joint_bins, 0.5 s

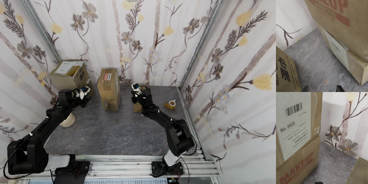R joints 24 95 61 22 -12 -6, 455 -62 246, 79 58 -21, 60 -80 5, 0. L joints 4 78 56 -8 22 30, 416 264 227, 81 -34 -47, -50 -82 -28, 30. Camera -111 -86 883, 67 -2 -75, 0 -100 3

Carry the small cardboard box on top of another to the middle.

133 164 182 111 112 147 0 118 146 137 175 132 120 0
